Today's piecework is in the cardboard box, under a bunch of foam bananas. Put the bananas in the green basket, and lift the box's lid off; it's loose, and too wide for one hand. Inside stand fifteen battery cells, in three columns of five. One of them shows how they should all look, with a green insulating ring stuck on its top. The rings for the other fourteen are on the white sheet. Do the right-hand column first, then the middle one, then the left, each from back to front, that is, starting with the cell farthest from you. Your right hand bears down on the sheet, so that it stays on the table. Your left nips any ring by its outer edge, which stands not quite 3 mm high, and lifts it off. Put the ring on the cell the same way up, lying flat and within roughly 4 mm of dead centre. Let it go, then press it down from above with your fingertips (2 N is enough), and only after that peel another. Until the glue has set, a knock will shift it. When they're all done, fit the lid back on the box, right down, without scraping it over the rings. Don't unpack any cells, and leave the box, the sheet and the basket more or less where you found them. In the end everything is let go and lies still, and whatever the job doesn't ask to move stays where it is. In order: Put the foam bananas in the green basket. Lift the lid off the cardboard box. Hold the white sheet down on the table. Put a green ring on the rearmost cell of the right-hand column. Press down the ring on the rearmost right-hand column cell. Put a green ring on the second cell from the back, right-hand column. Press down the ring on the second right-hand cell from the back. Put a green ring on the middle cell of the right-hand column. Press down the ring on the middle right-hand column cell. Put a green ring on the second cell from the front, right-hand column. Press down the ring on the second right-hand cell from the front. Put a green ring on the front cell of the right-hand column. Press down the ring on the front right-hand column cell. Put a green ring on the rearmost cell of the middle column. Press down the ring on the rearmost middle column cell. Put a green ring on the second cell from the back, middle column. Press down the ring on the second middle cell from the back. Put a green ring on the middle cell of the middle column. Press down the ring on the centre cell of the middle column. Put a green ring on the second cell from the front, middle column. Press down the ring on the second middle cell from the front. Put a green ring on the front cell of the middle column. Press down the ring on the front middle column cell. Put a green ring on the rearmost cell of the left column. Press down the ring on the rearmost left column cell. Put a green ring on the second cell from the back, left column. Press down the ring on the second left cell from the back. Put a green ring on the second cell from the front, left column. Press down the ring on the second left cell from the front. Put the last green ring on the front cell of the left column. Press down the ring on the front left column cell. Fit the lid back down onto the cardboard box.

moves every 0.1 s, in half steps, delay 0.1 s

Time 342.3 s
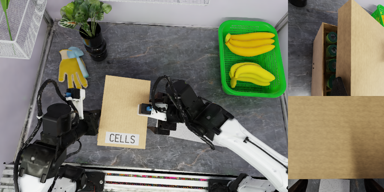C570 R502681294433571519510483598088 L460676295542567561589455489000

R441474492515476533500 L533502489509516485500
R443468494513480533500 L535490491509520483500
R443464494513480533500 L537486491511522483500
R432450501513480535500 L532484496509524483500
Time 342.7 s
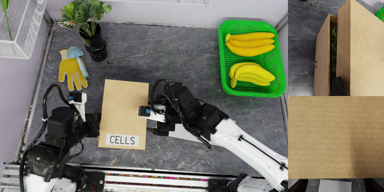C570 R501685294433572518508483598088 L460680295541568561589455490000

R424438508515480535500 L528480498509526483500
R419434512513480535500 L524476502509526483500
R417432512513480535500 L522478504507526485500
R417434510513480533500 L521478506507524485500
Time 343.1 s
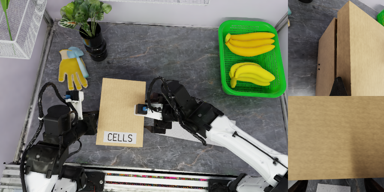C570 R498686296432571517508484598088 L457681297540567562589455492000

R419436510513480533500 L521476506505524484500
R422434506515478533500 L526466500509522485500
R426432504517478535500 L528460496513522487500
R428432503519480537500 L530456494515520489500
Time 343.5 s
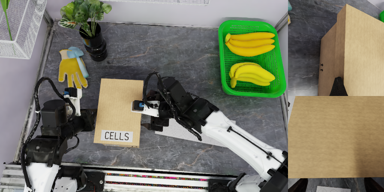C570 R497687298433573515508487599088 L455685299542570557588453493000

R428430501519480539500 L530454494517518489500
R428430503519480539500 L530456494515518489500
R426430504521480539500 L530456494515518489500
R426432502521480539500 L530458494513518489500
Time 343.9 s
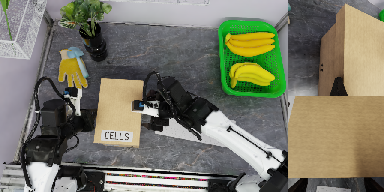C570 R497687298433573515508487599088 L455684299543569558588453491000

R426430502521478539500 L528466494511516489500
R426430502521478539500 L528472494507514489500
R426430502521478539500 L528474494507514487500
R426430502521478539500 L528474494507514487500
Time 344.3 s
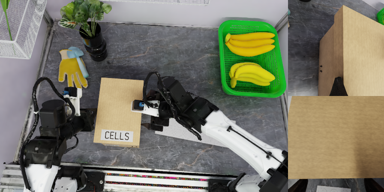C570 R497687298433573515508487599088 L455682299543568559588453489000

R428438499513478537500 L528480494501512488500
R429444495507478538500 L528486496495512488500
R432448497503478538500 L528488498493512488500
R434452497501478538500 L528492498489510491500
R437460491501478536500 L530508496489510491500
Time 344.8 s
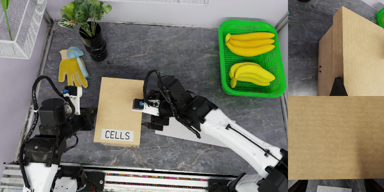C570 R497688298434574513509490599088 L456682300544568558587453489000

R441466486501478536500 L531516492491510491500
R445464484501478536500 L531526488489510491500
R448464482501480536500 L533534483487510491500
R446462482505478536500 L531532482487510491500
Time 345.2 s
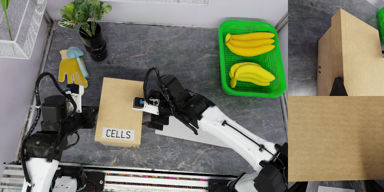C570 R498692299434574510509495599088 L456683301544570556588453490000

R446460482505480534500 L531526482489510491500
R444458482507480534500 L531520482489510489500
R444458482506480532500 L531518482491512489500
R446458482506480532500 L531516482491512489500
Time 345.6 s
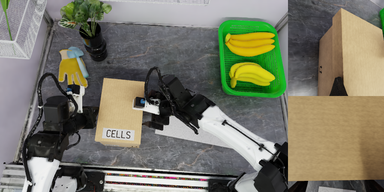C570 R498692299433574509509496600088 L456684301543571556588454491000

R446458482506480532500 L531516482491512489500
R446458482506480532500 L531516482491512489500
R444458482506480532500 L531516482491512489500
R444458482506480532500 L533530483491512489500
R444458482506480532500 L533542485493512488500
R449462484506482530500 L529544482491512491500
R453466484506484526500 L528534478491512491500
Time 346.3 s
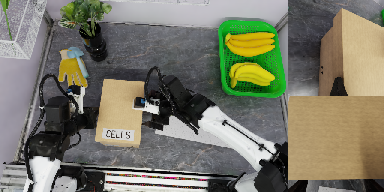C570 R498692299433574509509496600088 L456688301542571556589454492000

R471488488499494514500 L503520488490506501500
R489510491494502500500 L476518498489498511500
R505502486494500504500 L475516494488500507500
R521492482496496506500 L479510488490500503500
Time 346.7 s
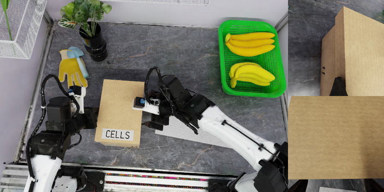C570 R497692298433574508510498599088 L456689302542572555589455491000

R526484478498496506500 L480502479492500503500
R524470476498498506500 L480492475492498505500
R526450472498498504500 L474476470492498507500
R529442466 L469466464492500507500
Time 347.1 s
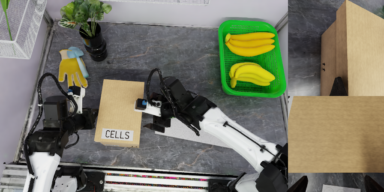C570 R499692296433574507510499600088 L455689300545573551587452491000

R533430459 L463454461493498509500
R533416457 L463448457493498509500
R529412464500498506500 L465450461492498507540
R525418466502496506500 L465456465492496507540
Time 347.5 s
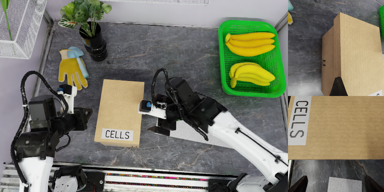C570 R503682292433574507510500600088 L450677297545572553588453490013

R520436474502496506500 L470472472492496507540
R514450479502496506500 L472484480492494507521
R511464483502496506500 L479498484492494507514
R509472487502498506500 L483508485492494507500
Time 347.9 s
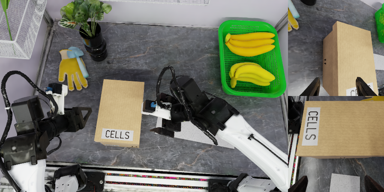C570 R505677290433573507510499600088 L447670296544571556588453490057

R507474487502496506500 L487512487490496507500
R505474490503498508500 L487512489492494507500
R505474490503496508500 L485512491492494507500
R505474492505496508500 L485512491492494507500
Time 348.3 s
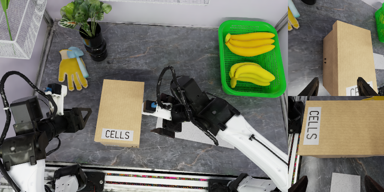C570 R505676289432573507510499600088 L447670295544571555588453490059

R503478492502498506500 L485510493492494507500
R504488496 L488508495494496506500
L492506497498496506500
L494504500
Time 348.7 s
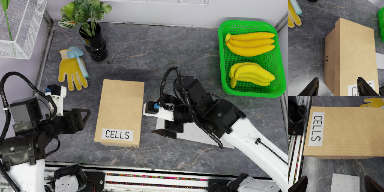C570 R506673288430571507509498600088 L446671294542573554589455493059

hold
hold
hold
hold
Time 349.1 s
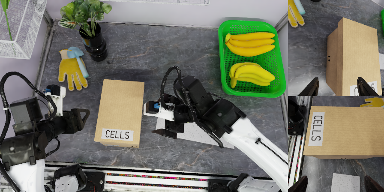C570 R506673288430571507509499600088 L445672294540574554590456494059

hold
hold
hold
hold
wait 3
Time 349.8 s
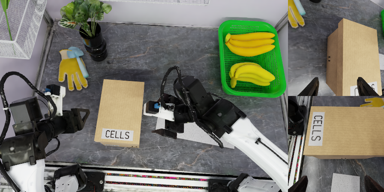C570 R506673288430571507509499600088 L445671294540574554590456494059

hold
hold
hold
hold
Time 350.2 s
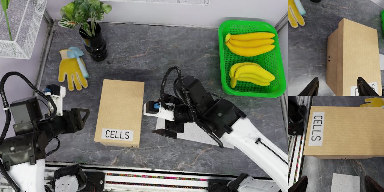C570 R506673288430571507509499600088 L445672294540574554590456494059

hold
hold
hold
hold
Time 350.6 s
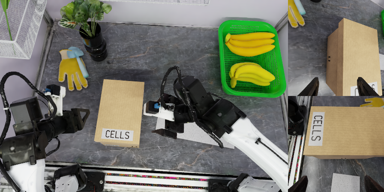C570 R506673288430571507509499600088 L445672294540574554590456494059

done
